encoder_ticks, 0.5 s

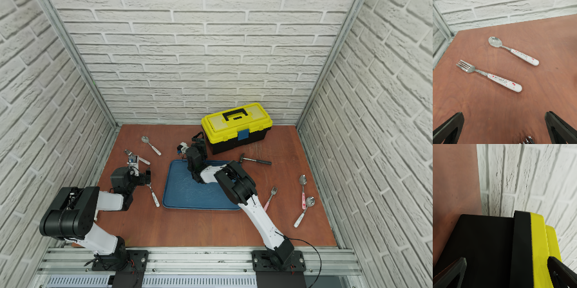R joints 43 145 94 45 52 -91, 540 10 99, 98 -18 -8, 9 8 99, 92. L joints 1 92 21 44 -3 8, 380 318 67, 89 6 -46, 0 -99 -13, 90. Camera -121 -58 895, 62 -1 -78, 0 -100 1
2537,3695,3114,2563,2645,1011,92,2064,3090,2283,2549,2015,2136,90

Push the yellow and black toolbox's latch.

2553,3518,2800,2761,2547,1014,92,2064,3090,2283,2549,2015,2136,90
